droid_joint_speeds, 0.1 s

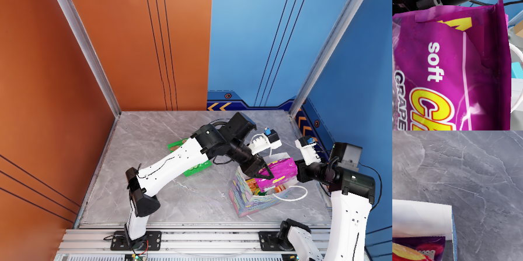R joints -23 50 67 -71 -26 -30, 211 -314 262, 66 19 -73, 28 -96 0, 2. L joints -61 111 127 -59 41 -4, 138 -168 344, -30 -80 -52, -87 -1 50, 43. Camera -138 51 879, 64 1 -77, 0 -100 -1

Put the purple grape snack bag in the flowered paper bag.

[0.00, 0.00, 0.00, 0.00, 0.00, 0.00, 1.00, -0.02, 0.25, 0.31, -0.19, -0.02, -0.06, 0.65]
